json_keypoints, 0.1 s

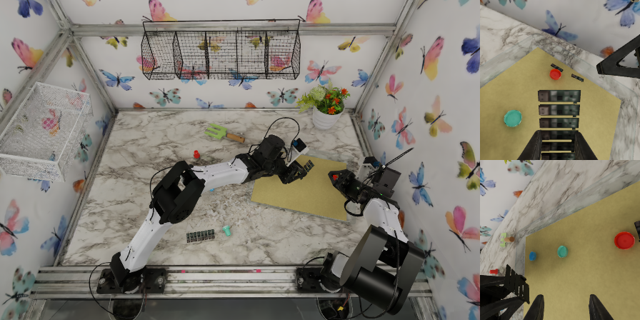R 302 -356 123, 77 30 -57, -22 -70 -68, 40. L 337 -245 110, 14 -87 -48, -92 -29 26, 31. Camera -142 -29 878, 57 0 -82, 0 -100 0
{"right": {"points": [209.6, -392.6, 190.5, 308.2, -335.2, 142.9, 294.9, -377.0, 102.3]}, "left": {"points": [320.1, -140.3, 167.1, 313.1, -251.9, 116.6, 360.2, -237.2, 103.4]}}

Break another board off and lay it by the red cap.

{"right": {"points": [220.2, -369.3, 235.9, 308.4, -292.6, 192.9, 315.9, -349.3, 158.8]}, "left": {"points": [320.2, -140.3, 167.2, 318.1, -250.4, 115.3, 355.2, -238.8, 104.9]}}
